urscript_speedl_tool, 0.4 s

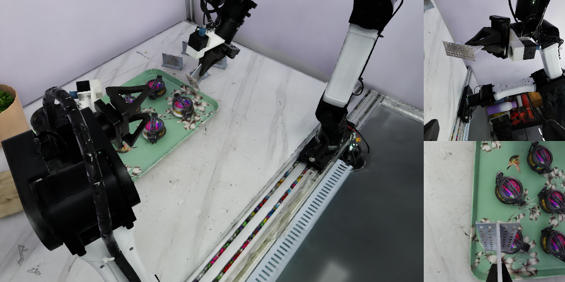R -21 473 654, -48 82 -30, -78 -24 58, 2. L -136 440 488, 72 -4 69, 17 -96 -24, 91. Camera 648, 1 75 66, 100 -1 0

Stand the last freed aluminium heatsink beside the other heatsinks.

speedl(in_tool([-0.112, 0.005, -0.014, 0.12, -0.44, -0.03]), a=5) # right
rq_move(255) # right
speedl(in_tool([0.000, 0.002, 0.000, -0.01, -0.02, 0.02]), a=5) # left
rq_move(0) # left
